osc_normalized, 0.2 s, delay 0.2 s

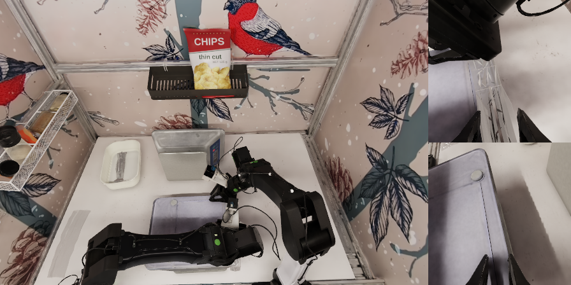R 297 -87 133, -2 73 -68, 95 -19 -23, 20. L 189 -150 138, 71 -21 -67, -24 -97 6, 39. Camera -125 -85 900, 67 -1 -74, -3 -100 -1

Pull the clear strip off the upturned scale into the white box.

[0.000, 0.000, 0.000, 0.000, 0.000, 0.000, 0.56, 0.000, 0.005, 0.013, -0.006, -0.004, -0.002, 1.00]
